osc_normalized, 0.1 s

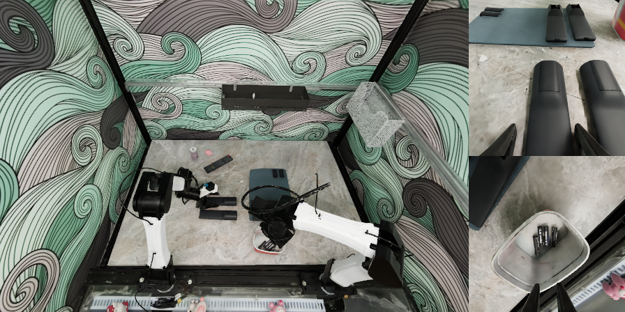R 130 -92 128, 1 -3 -100, -77 -64 1, 18. L 344 140 15, 1 -88 -47, -100 -1 0, 57. Camera -119 64 901, 64 -1 -77, 1 -100 2

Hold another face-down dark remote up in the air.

[0.000, 0.000, 0.000, 0.000, 0.000, 0.000, 0.63, 0.000, 0.000, 0.000, 0.000, 0.000, 0.000, -0.19]
